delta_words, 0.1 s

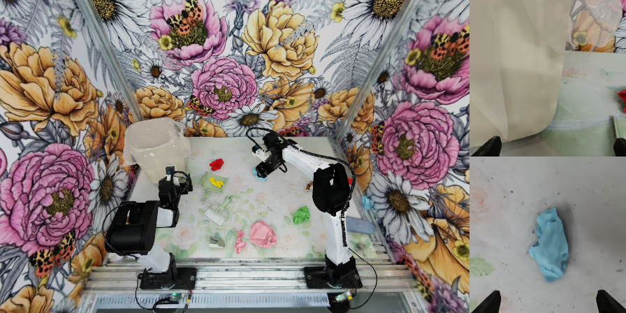R 145 800 579, -21 95 23, 74 0 68, 80. L -266 767 522, -6 27 96, 100 -2 7, 94. Camera 880, 0 77 64, 100 1 0

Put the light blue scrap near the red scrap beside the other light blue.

R left 4 down 12 away 3 cw 1 close 1 L right 0 tipaway 0 open 1
